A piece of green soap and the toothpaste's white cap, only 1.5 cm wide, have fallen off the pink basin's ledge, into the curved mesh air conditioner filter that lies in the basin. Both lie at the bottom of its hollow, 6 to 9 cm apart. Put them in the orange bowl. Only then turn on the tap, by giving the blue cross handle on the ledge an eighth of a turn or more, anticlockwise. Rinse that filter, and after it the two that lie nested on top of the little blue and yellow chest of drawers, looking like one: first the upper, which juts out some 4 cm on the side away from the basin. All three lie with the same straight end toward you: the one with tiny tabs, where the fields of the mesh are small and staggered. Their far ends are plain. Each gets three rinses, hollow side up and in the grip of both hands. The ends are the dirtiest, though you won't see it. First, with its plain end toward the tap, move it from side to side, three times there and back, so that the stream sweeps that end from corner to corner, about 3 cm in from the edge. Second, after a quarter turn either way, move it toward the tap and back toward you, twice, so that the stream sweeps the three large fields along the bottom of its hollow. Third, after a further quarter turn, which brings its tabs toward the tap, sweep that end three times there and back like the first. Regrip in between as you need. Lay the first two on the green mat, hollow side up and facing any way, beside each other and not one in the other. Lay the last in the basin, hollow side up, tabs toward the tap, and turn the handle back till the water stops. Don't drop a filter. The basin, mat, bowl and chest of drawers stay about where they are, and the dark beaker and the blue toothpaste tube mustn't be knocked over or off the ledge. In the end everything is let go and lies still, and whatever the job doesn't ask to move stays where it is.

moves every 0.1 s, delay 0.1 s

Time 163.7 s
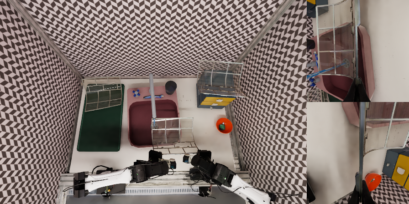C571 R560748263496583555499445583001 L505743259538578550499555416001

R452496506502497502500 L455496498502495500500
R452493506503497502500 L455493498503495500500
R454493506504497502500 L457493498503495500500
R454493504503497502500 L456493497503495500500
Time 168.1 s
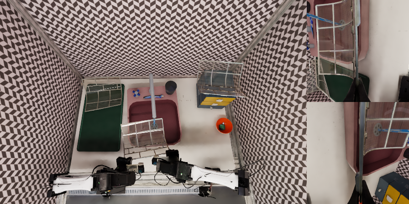C571 R517748263489583554489445583001 L462743252529578555509555417001

R483496500 L484495498502497498500
R486496500502499500500 L487494499503497498500
R488495501 L488494500503497498500
R488495501 L488494500503497498500
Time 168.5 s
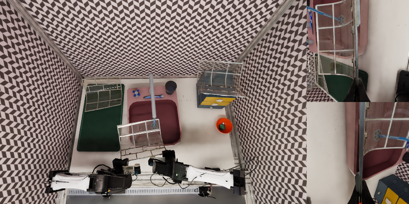C571 R513749263488583554487445583001 L458743250529578555510554417001

R487495501 L487494501503497498500
R488495501502500500500 L488493501503498498500
R491496502 L491493502503498498500
R494496502 L494493504503498498500
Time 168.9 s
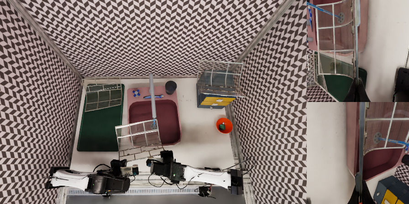C571 R510748262488584554486445582001 L456743249528578555512554417001

R495496503 L495493504503499498500
R496495503 L496493504503499498500
R496495503 L496493504503499498500
R496495503 L496493505503499498500
